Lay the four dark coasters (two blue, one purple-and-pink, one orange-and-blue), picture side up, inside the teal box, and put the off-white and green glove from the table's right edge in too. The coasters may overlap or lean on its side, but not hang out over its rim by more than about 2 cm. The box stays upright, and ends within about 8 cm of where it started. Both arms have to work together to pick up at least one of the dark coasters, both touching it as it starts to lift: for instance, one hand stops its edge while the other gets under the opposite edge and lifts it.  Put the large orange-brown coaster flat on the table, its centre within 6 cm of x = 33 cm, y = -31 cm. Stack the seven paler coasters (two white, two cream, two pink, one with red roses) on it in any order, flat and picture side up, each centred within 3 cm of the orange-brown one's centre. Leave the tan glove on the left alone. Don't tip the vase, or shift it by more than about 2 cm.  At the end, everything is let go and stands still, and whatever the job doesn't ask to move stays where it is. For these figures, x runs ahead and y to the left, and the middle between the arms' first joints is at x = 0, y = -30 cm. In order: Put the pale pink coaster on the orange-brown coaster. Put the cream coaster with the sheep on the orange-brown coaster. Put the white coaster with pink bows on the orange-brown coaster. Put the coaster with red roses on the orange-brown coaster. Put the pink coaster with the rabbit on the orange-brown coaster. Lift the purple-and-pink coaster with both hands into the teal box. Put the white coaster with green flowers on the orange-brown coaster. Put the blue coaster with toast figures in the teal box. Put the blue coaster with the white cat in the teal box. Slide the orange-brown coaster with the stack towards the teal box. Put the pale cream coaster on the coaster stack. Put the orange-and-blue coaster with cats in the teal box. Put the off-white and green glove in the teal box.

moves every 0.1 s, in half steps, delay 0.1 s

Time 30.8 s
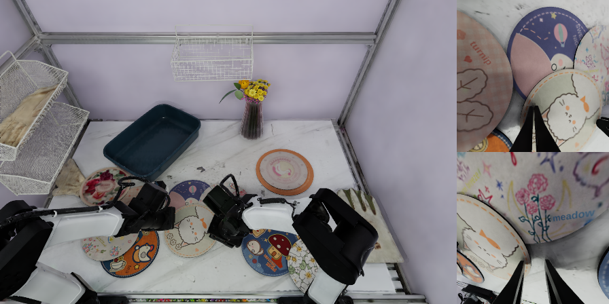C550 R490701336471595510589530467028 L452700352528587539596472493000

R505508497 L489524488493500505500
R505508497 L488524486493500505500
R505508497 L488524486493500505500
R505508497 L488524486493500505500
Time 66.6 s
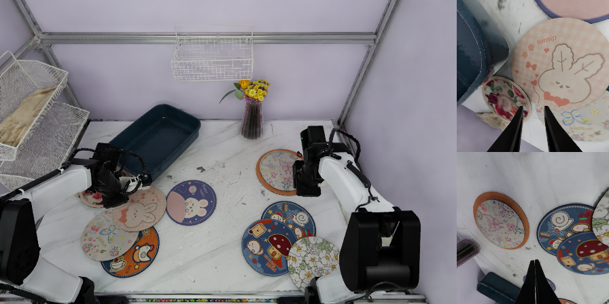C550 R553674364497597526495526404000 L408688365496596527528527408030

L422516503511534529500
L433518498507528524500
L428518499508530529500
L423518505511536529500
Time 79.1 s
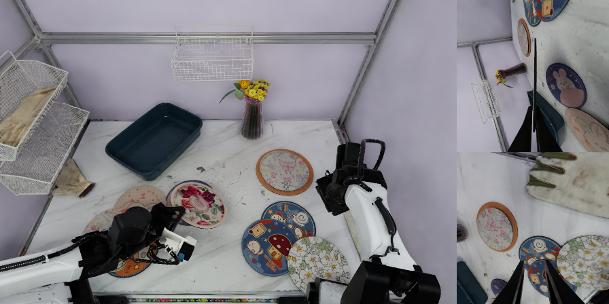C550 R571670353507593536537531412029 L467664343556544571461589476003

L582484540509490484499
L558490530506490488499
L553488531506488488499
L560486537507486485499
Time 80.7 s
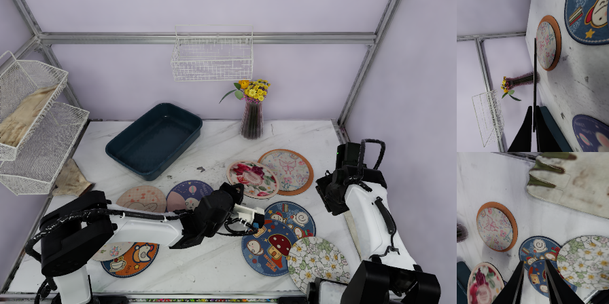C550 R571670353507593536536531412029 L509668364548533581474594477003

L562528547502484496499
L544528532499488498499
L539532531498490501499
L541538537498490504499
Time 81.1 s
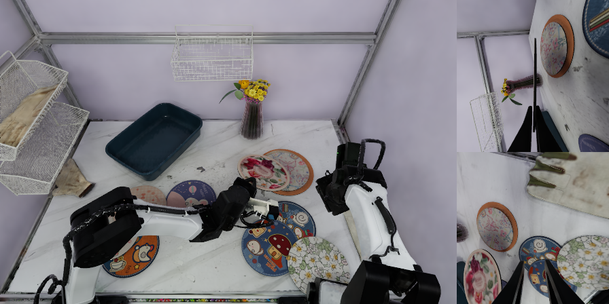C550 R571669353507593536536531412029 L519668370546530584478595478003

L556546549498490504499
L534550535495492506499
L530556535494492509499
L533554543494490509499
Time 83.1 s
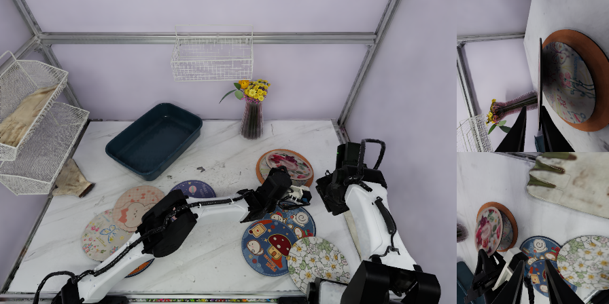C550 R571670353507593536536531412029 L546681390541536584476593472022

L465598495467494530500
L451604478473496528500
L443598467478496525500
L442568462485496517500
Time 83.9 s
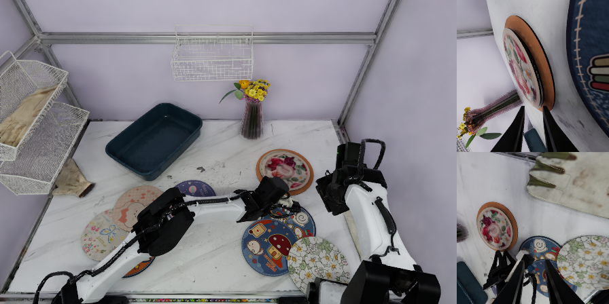C550 R571670353507593536536531412029 L535696383532555577461582457025

L487472485498496501500
L485464489501496502500
L483462490
L482470488
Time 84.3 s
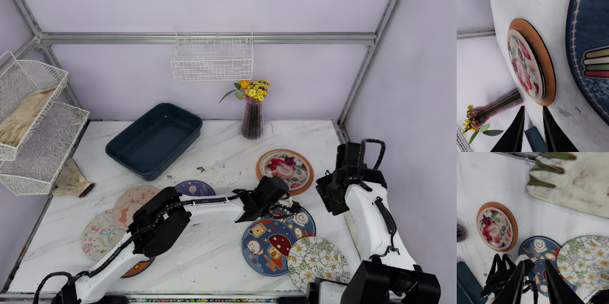C550 R571670353507593536536531412029 L536690383533554577463583458025

L481482487499496506500
L481492487499496506500
L481494487499496506500
L482492488499496506500
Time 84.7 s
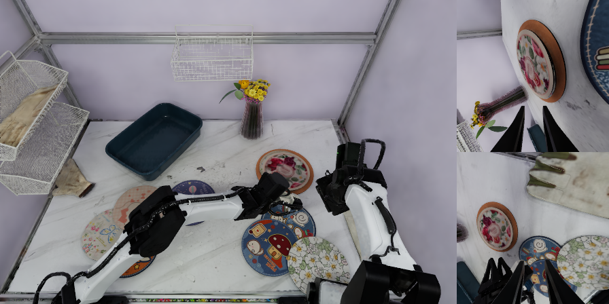C550 R571670353507593536536531412029 L536687382534553578464584458025

L482490488499496506500
L483492490499496506500
L482496491499496506500
L482500491499496506500
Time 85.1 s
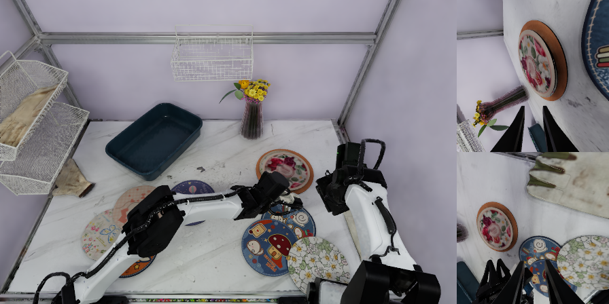C550 R571670353507593536536531412029 L536685382534553578464584459025

L483502490499496506500
L482504491499496506500
L483504493499496506500
L485502493499496506500
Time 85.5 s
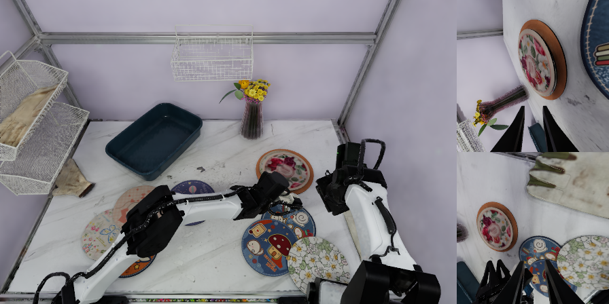C550 R571670353507593536536531412029 L534685381533554578463583458025

L492500496
L495502496
L497504500
hold
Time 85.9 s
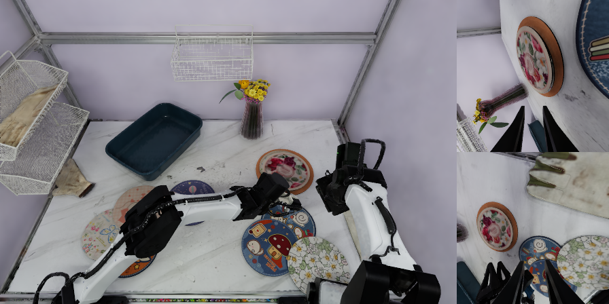C550 R571670353507593536536531412029 L534685381532554578463583458025

hold
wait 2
R472496502500492500500 L471496496496498498500
R442492504500484500500 L441492492492496496500
R443492506500486500500 L447488493494496495500
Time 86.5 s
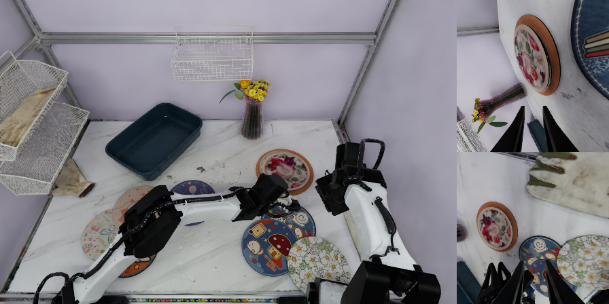C550 R568669353506593536540531413029 L529687378529557577461580455025

R437492505502486499500 L448474499495496489500
R435492504502486499500 L442476504494494485500
R420494504502482499500 L421490499489494488500
R442494504502488499500 L446492503492496489500
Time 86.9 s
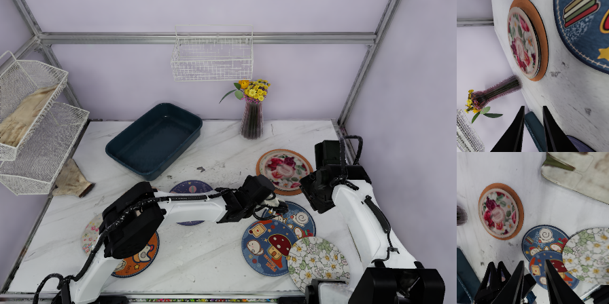C550 R555669354502593537550531419029 L517684376528559576463579451025

R445498504502490499500 L452490504492496489492
R439502506500490497500 L447494501492498489492
R421502509500484497500 L427500493489496491500
R442500508502488499500 L447496501493496490500
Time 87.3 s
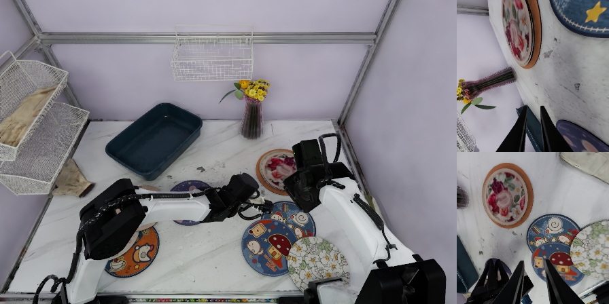C550 R544669355499593536558530424029 L506684374526562574466577447018

R446500511503490500500 L452494502492496489500
R439500511504488499500 L447498498491498487500
R420502514504482499500 L424506492488496489500
R439500513504488499500 L446500499491496491500
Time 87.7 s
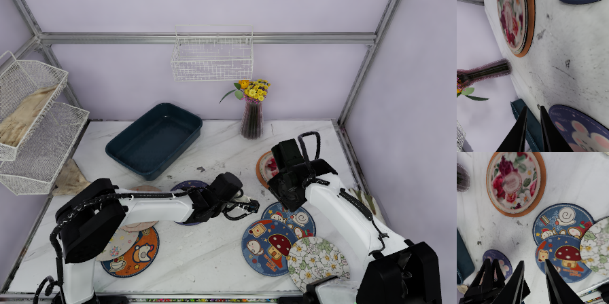C550 R533670355496593535565529430029 L495683372525565572470576442018

R441502514506490501500 L451498500493498490492
R436502513504488499500 L448502495490498490492
R417504514504482499500 L424512489487498492500
R439504513503486500500 L447506498490498492500
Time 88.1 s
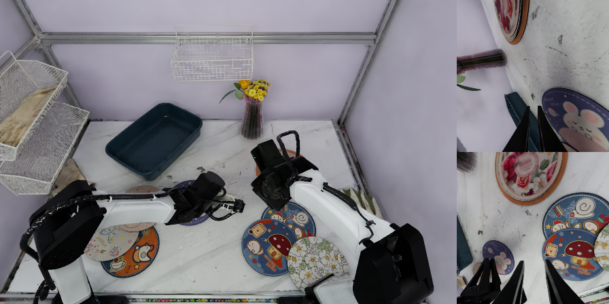C550 R522671357494593535571529436029 L484683371524567570474574438009

R441504514506488501500 L451506495491498491500
R435506511506486501500 L447510491489498491500
R414508513506480501500 L425516487485498493500
R435506511504484502500 L448510495490498492500
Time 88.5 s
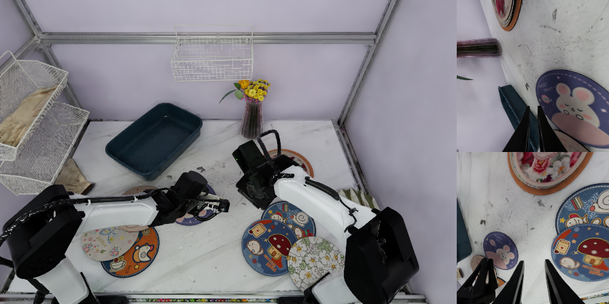C550 R512672358491593535577529443029 L473683370524569569479573435009

R439506513503486500500 L449510494488500494492
R433506512503484500500 L445518487487502495492
R413512512503480500500 L423522483485500496500
R434512507503484500500 L445516487489502498500
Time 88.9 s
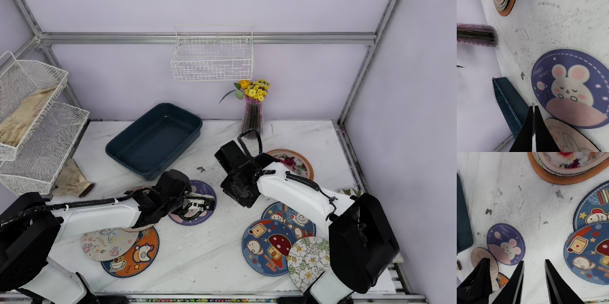C550 R501674360488593534581529450029 L461683369523571567484571431000

R437514507503484500500 L449516487488504496500
R434512510503482500500 L444522486486504498500
R413514512503476500500 L421526482483502497500
R433514505503480500500 L447522483486504498500
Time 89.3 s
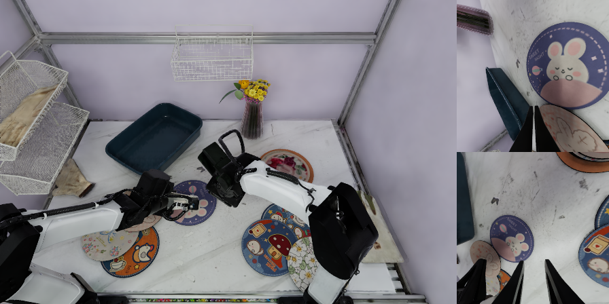C550 R490676361485593533585529457029 L450684367522573565489568428000

R435516504503478500500 L453522482486506498500
R432518504503478500500 L447526481485506496500
R412522507503474500500 L424530478483502497500
R432520504501478502500 L449524482486504498500
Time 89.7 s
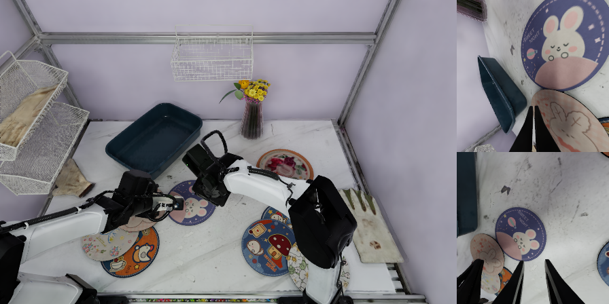C550 R480679363483593533589529465029 L438685366521575563493565424000

R433522502500478500500 L456524479485508496500
R431524502500476500500 L451528478484508494500
R412528503500472500500 L427532475482506495500
R434528492498476501500 L452526477485508496500
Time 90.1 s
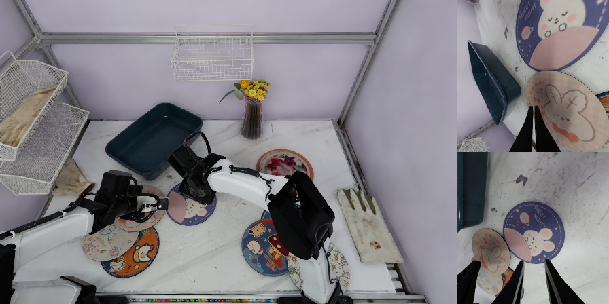C550 R469682365480593532592529474029 L427687364520577560497562421000

R437532493497476500500 L460528477485510496500
R434534497498474501500 L454532476485510493500
R416540502498472501500 L433538474483506493500
R437536493497476500500 L457530476485508493500
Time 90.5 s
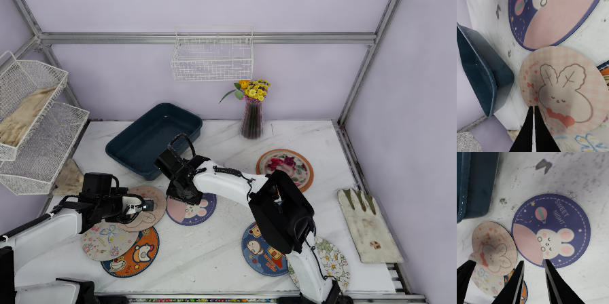C550 R459686366477593530594529483029 L416690362519580557501558418000

R443540491497476500500 L470530477487512492500
R450540491497476500500 L472536478486512490500
R446542496498476501500 L462542477486510490500
R448544492498478501500 L470544477484510491500
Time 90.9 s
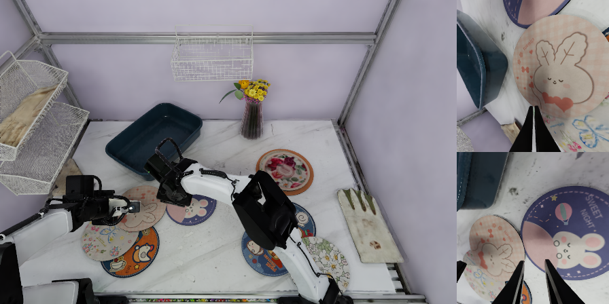C550 R451692366476593528596528491029 L407692361519582555502555417000

R456538489498480501500 L481536479486512490500
R469528490498484501500 L501532480490512490500
R480524489500488503500 L515530483493510490500
R487522492498492504500 L520530486494510492500
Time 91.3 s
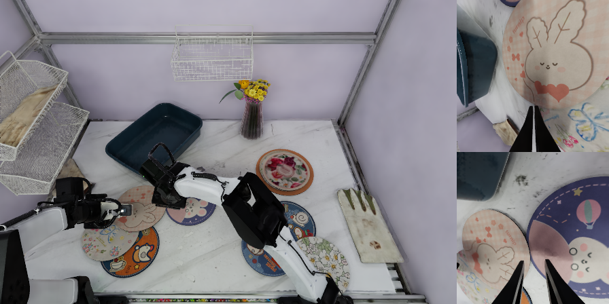C550 R447696366475593526596527496029 L403696359520583551502552415000

R489526491497494502500 L518530490494508492500
R494532487496494501500 L515528497497508492500
R498538487496494498500 L513528498497508492500
R498540487496494498500 L515528497497508492500
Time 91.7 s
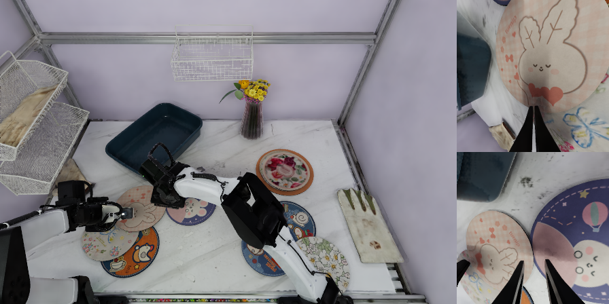C550 R446696367473592527596529497029 L403699358520584551502551414000

R500542486496494498500 L515526497497508492500
R500538486496494498500 L515520497497508492500
R500532486496494498500 L514516495497508492500
R498526487496494498500 L514516492495508493500
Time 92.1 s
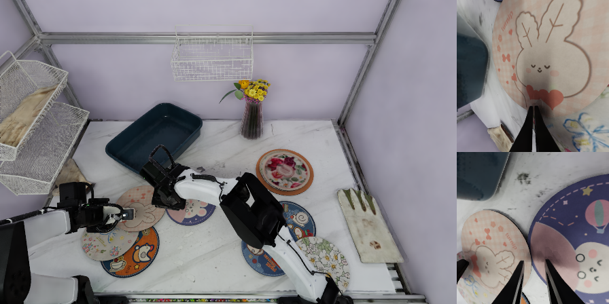C550 R446698367473592527596529497029 L403700359520583551502552415000

R498526487496494498500 L514516492494508492500
R498526487496494498500 L514516492494508492500
R498526487496494498500 L514516492494508492500
R500522486496494498500 L515516490494506492500
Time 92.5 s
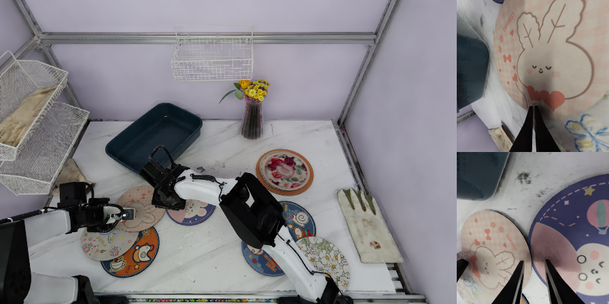C550 R446700366473592527596529498029 L404700359522583552501553415000

R499516488 L512516486493504493500
R499510491 L509514484492502496500
R500508493 L506514484491502497500
R500508493 L506514484491500497500
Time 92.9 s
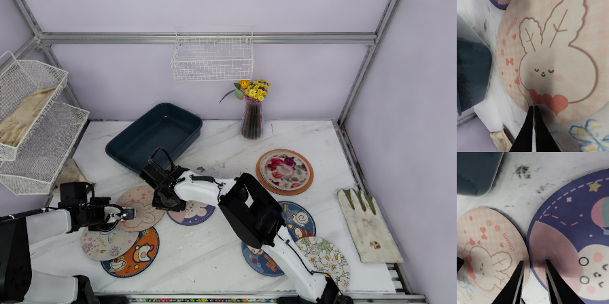C550 R446700366473593526596528499029 L405700360523582553500554416000

R500508493 L506514484491500497500
R500508493 L505514482491500497500
R500508493 L503514483491500497500
R500508493 L503514483491500497500
R500508493 L505514482491500497500
R500508493 L505514482492500499500
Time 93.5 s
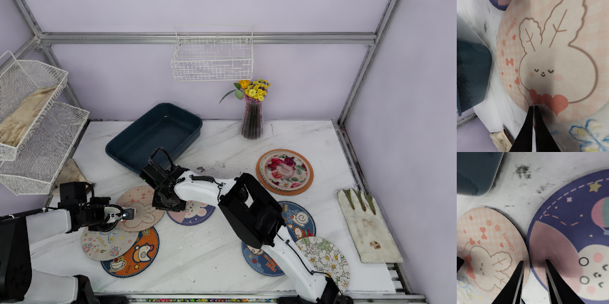C550 R446700366473593526596528499029 L405700360524581553500554416000

R500508493 L503514483492500499500
R500508493 L503514483492498499500
R501502492 L500512490492498499500
R501494492 L500512497492498499500
R494496492 L499512498492498499500
R487496492 L498512494490498500500
R478496493 L498512490491498501500
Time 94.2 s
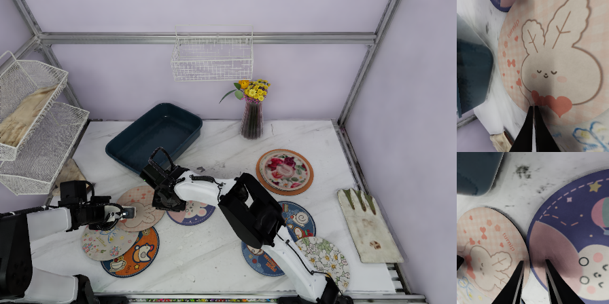C550 R446700366473593526596528499029 L405700361526581552500554416000

R471496493 L496512488491496501500
R469496495 L496512488491496501500
R475496496 L496512488491496501500
R482496498 L496512488491496501500
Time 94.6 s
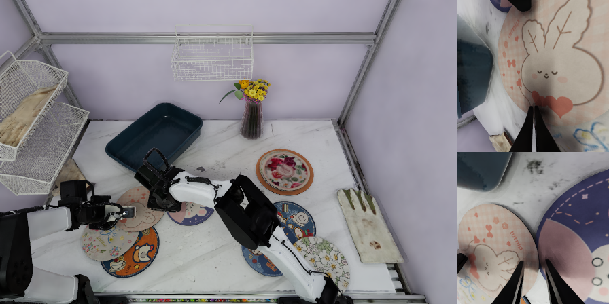C550 R442700365473593526596527501029 L405700361526581552500554416000

R482496498 L496512488491496501500
R480496499 L496512488491496501500
R480496499 L496512488491496501500
R480496499 L496512488491496501500
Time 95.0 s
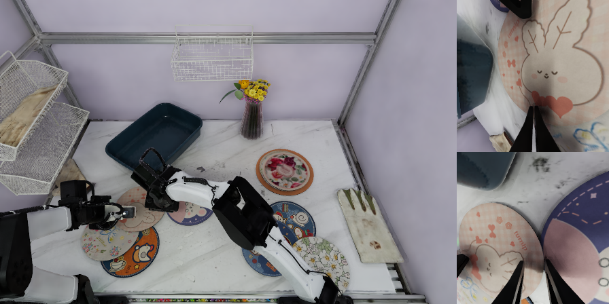C550 R441700365475593525597526501029 L405700361526581552500554416000

R480496499 L496512488491496501500
R480494499499504506500 L496512488491496501500
R480494499499504506500 L496512488491496501500
R480494499500502507500 L496512488491496501500
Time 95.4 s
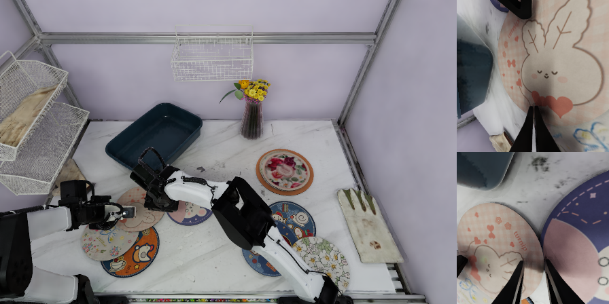C550 R441701365476594525597525500029 L405700361526581552500554416000

R482494498500502507500 L496512488491496501500
R482494498500500507500 L496512488491496501500
R482496498500500507500 L496512488491496501500
R482496498502498506500 L496512488491496501500
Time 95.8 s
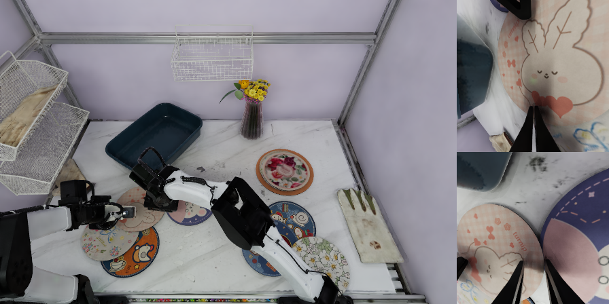C550 R441701365476594525597525498029 L405700361526581552500554416000

R482496498502498506500 L496512488491496501500
R482494498502498506500 L496512488491496501500
R482494498500498507500 L496512488492496503500
R482496498500496507500 L496512488492496503500
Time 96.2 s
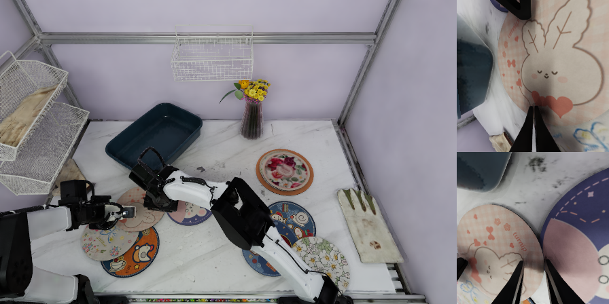C550 R441701365477594525597524497029 L405700361526582552500554416000

R482496498500496507500 L496512488491496501500
R482494498500496507500 L496512488492496503500
R465482502503496522500 L499514484491498501500
R449468507505494538500 L500516478490498500500
R446458506505494553500 L501514480490498500500
R446448506505494563500 L502512482490500500500
R446436506502492569500 L502510482492500499500
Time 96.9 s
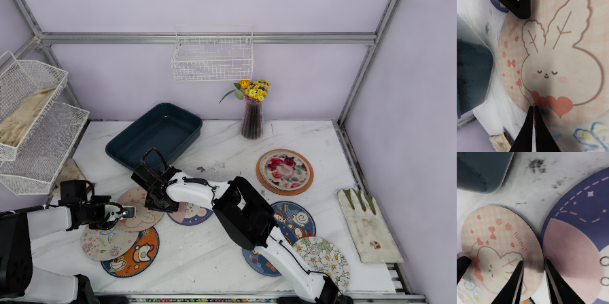C550 R441700365469591527594533497030 L405700361526582552500554416000

R445426504501492572500 L505506482492500499500
R445416504504490573500 L506504484493500497500
R445406504504490573500 L509502484493502497500
R443394503507490573500 L507500485493502497500
